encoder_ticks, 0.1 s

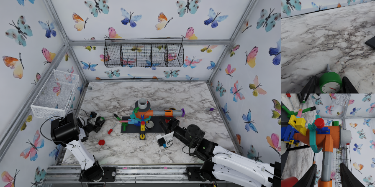R joints 52 50 24 19 5 -87, 219 -53 238, 69 72 -13, 12 6 99, 46. L joints 31 112 28 42 58 38, 345 347 17, 76 -53 -36, -57 -82 0, 45. Camera -114 60 881, 63 0 -77, -1 -100 0
2638,2617,2320,2264,2108,1057,46,2398,3324,2362,2523,2710,2478,45

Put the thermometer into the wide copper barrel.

2638,2617,2320,2264,2108,1057,46,2398,3324,2362,2523,2710,2478,43
